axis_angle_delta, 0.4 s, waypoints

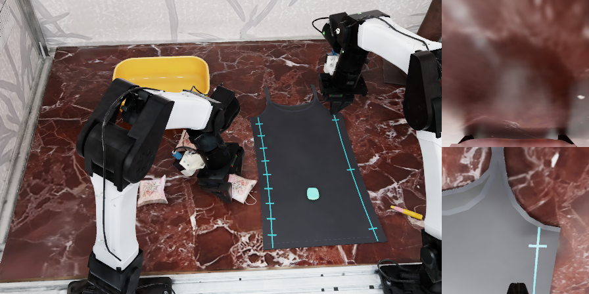R 420 -186 56, -3 6 -100, 1 -100 -6, 1. L 240 74 15, -15 -34 -93, 92 -40 -1, 64. Camera -315 130 883, 61 -3 -79, -5 -100 0

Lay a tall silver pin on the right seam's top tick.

right position: 1.4 -1.0 0.2; rotation: 0.99 -0.08 -0.06 3.3; gripper: 0.0
left position: 0.0 0.0 0.0; rotation: -0.71 -0.70 0.03 0.1; gripper: 4.2
